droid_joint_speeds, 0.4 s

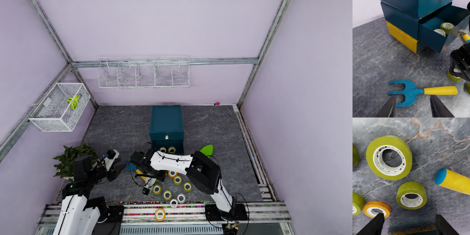R joints 66 118 89 -61 8 -93, 181 43 52, 12 -4 -99, 38 92 1, 69. L joints 11 32 22 -33 43 33, 209 221 146, 64 -58 -50, -68 -74 0, 45. Camera -115 -65 899, 64 0 -77, -1 -100 -1

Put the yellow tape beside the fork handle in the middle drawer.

[-0.01, 0.03, -0.05, 0.09, 0.00, 0.00, 0.24, 0.00, 0.00, 0.00, 0.00, 0.00, 0.00, 0.50]
